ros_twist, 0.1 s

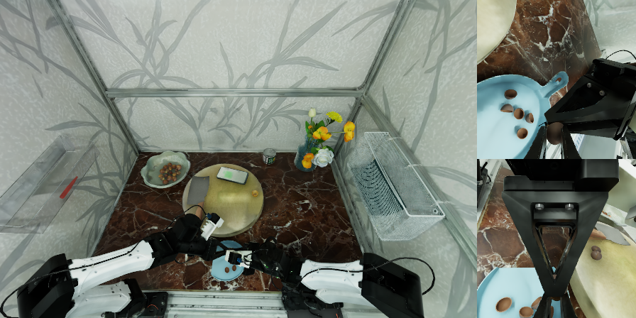R 136 -30 110, 41 84 -36, 88 -26 41, 12. L 137 -6 123, 2 -81 -58, -48 -52 71, 15. Camera -112 -62 888, 67 -1 -75, -3 -100 -2

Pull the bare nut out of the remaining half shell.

right_twist: {linear: {x: 0.004, y: -0.001, z: 0.006}, angular: {x: 0.04, y: 0.01, z: -0.01}}
right_gripper: {position: 0.000}
left_twist: {linear: {x: 0.000, y: -0.007, z: -0.003}, angular: {x: 0.00, y: 0.00, z: 0.00}}
left_gripper: {position: 0.000}
